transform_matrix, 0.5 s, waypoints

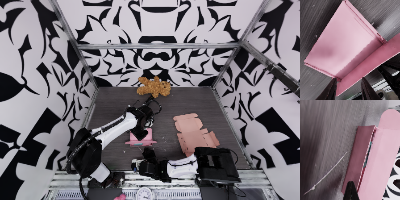R 157 86 35, 77 36 -52, 47 24 85, 0. L 220 125 100, -3 1 -100, -74 -67 1, 41. Camera -48 65 802, 62 -1 -78, -1 -100 0
right matrix: -0.430 0.466 0.773 0.157 0.903 0.238 0.358 0.086 -0.017 0.852 -0.523 0.035; gripper: 0.000
left matrix: 0.670 -0.741 -0.029 0.220 -0.741 -0.671 0.011 0.125 -0.028 0.014 -1.000 0.100; gripper: 0.041

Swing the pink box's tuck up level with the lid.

right matrix: -0.448 0.478 0.756 0.153 0.894 0.265 0.362 0.079 -0.028 0.838 -0.545 0.035
left matrix: 0.190 -0.982 -0.012 0.202 -0.982 -0.190 -0.003 0.131 0.000 0.013 -1.000 0.106; gripper: 0.038
